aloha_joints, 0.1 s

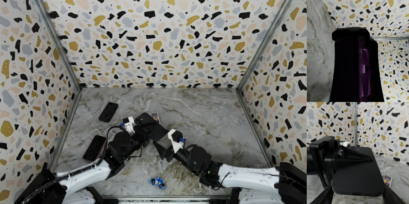R joints 63 72 27 43 17 1, 222 15 235, 71 70 -3, 70 -71 0, 74. L joints -41 68 25 41 2 -90, 282 52 242, 74 -68 -2, 2 -1 100, 9. Camera -138 62 889, 65 -1 -76, 0 -100 1
[-0.708, 1.184, 0.432, 0.714, 0.031, -1.570, 0.10, 1.093, 1.264, 0.466, 0.756, 0.295, 0.025, 0.79]

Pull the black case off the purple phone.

[-0.715, 1.187, 0.431, 0.724, 0.068, -1.576, 0.00, 1.087, 1.285, 0.480, 0.771, 0.285, 0.018, 0.69]
